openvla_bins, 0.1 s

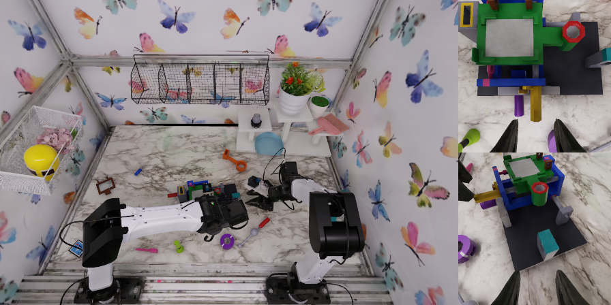R 80 177 880, -81 25 53, 18 -76 63, 37. L -64 229 809, -12 17 98, 98 -13 14, 40. Camera 881, 1 -63 -77

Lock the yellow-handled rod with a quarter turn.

128 128 128 128 128 128 98 128 128 130 128 128 128 109
